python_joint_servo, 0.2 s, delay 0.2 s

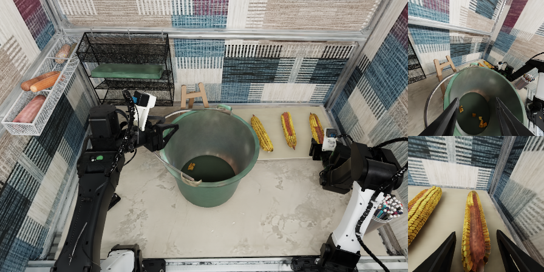R joints -17 122 41 68 -8 -11, 477 -430 50, 96 -16 -23, -13 -98 16, 71. L joints 1 61 64 -23 49 1, 315 183 353, 62 -74 -24, -70 -67 26, 59. Camera -147 94 885, 62 -2 -79, -2 -100 1
right.servo_j([-0.295, 2.127, 0.719, 1.193, -0.136, -0.196])
right.gripper.move(0.071)
left.servo_j([0.022, 1.071, 1.114, -0.399, 0.859, 0.016])
left.gripper.move(0.059)

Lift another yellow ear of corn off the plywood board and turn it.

right.servo_j([-0.293, 2.122, 0.708, 1.160, -0.125, -0.196])
right.gripper.move(0.072)
